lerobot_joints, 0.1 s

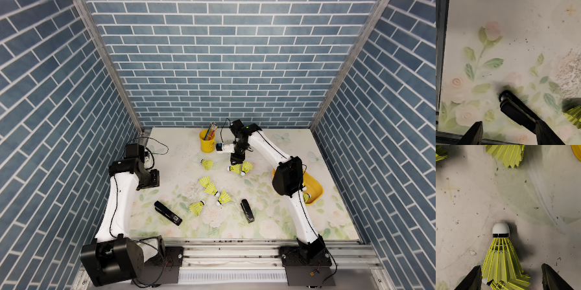R joints 30 140 136 -74 -10 -54, 437 -26 101, 8 25 -97, 99 -10 6, 57. L joints 10 70 67 -69 0 0, 247 348 189, 30 5 -95, 17 -99 0, 52. Camera -122 62 883, 64 0 -77, 0 -100 0
{"right_j1.pos": 29.6, "right_j2.pos": 140.1, "right_j3.pos": 135.9, "right_j4.pos": -74.4, "right_j5.pos": -9.8, "right_j6.pos": -54.4, "right_grip.pos": 62, "left_j1.pos": 9.6, "left_j2.pos": 70.1, "left_j3.pos": 66.9, "left_j4.pos": -69.1, "left_j5.pos": 0.0, "left_j6.pos": 0.4, "left_grip.pos": 57}

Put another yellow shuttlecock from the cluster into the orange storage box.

{"right_j1.pos": 29.4, "right_j2.pos": 142.5, "right_j3.pos": 136.5, "right_j4.pos": -77.4, "right_j5.pos": -9.6, "right_j6.pos": -54.4, "right_grip.pos": 63, "left_j1.pos": 9.6, "left_j2.pos": 70.1, "left_j3.pos": 66.9, "left_j4.pos": -69.1, "left_j5.pos": 0.0, "left_j6.pos": 0.4, "left_grip.pos": 57}
